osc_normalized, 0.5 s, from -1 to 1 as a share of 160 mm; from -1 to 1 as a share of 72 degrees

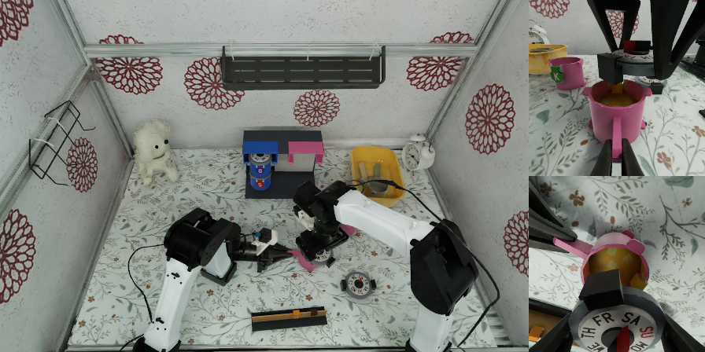R 269 -95 99, -1 -1 -100, 48 -88 0, 77. L 293 -14 37, -3 -100 -7, -100 3 1, 7. Camera -124 62 897, 64 -1 -77, -2 -100 0

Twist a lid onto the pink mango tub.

[0.001, -0.002, -0.003, -0.002, 0.002, 0.000, 0.22, 0.000, 0.000, 0.000, 0.000, 0.000, 0.000, 1.00]
